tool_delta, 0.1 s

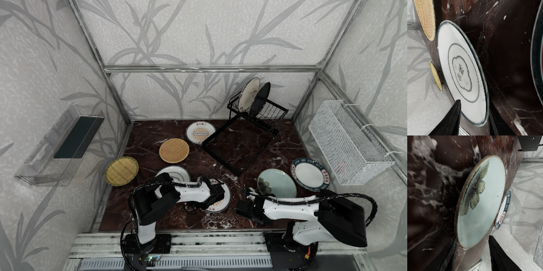R 318 832 292, 52 61 60, 37 -79 48, 43. L -102 841 334, -57 66 49, 50 75 -43, 34. Camera 883, 0 77 64, 100 0 0

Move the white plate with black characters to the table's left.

R511489520501503503501 L498510486498499500500
